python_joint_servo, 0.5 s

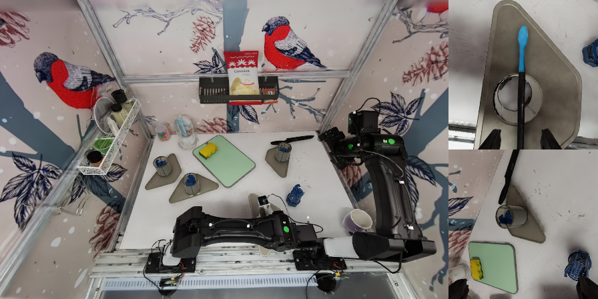R joints -4 78 102 -75 -4 57, 317 -321 337, 61 2 -79, -69 -48 -54, 88. L joints -88 113 101 -73 -31 -99, 101 -86 153, 52 -5 -85, 18 -97 16, 33. Camera -131 70 880, 65 1 -76, -1 -100 -2
right.servo_j([-0.076, 1.361, 1.784, -1.314, -0.067, 1.000])
right.gripper.move(0.088)
left.servo_j([-1.541, 1.969, 1.756, -1.271, -0.541, -1.730])
left.gripper.move(0.033)

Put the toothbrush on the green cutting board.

right.gripper.move(0.089)
left.servo_j([-1.487, 1.978, 1.652, -1.089, -0.532, -1.647])
left.gripper.move(0.032)
